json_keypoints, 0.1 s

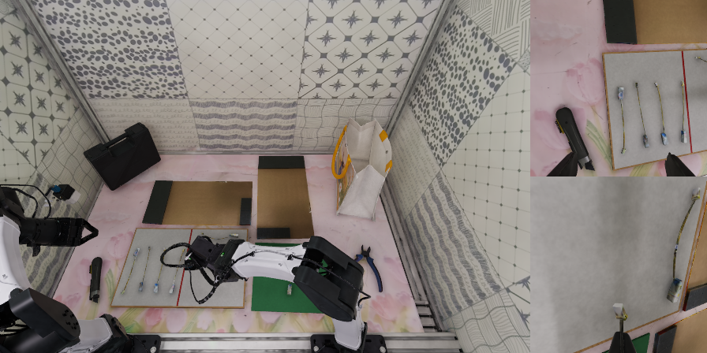R 230 35 67, 47 10 -88, 88 4 47, 1. L 236 400 229, 42 -25 -87, -11 -97 22, 63. Camera -116 -79 896, 63 0 -77, 0 -100 0
{"right": {"points": [174.1, 22.5, 172.4, 220.9, 34.5, 62.0, 239.6, 35.3, 72.1]}, "left": {"points": [185.4, 429.2, 333.9, 231.4, 359.4, 238.4, 240.8, 439.7, 220.2]}}

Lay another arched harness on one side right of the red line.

{"right": {"points": [179.9, 77.4, 159.1, 254.3, 88.8, 65.1, 268.9, 85.8, 78.5]}, "left": {"points": [185.6, 429.2, 333.9, 231.6, 359.6, 238.3, 241.0, 439.5, 220.3]}}
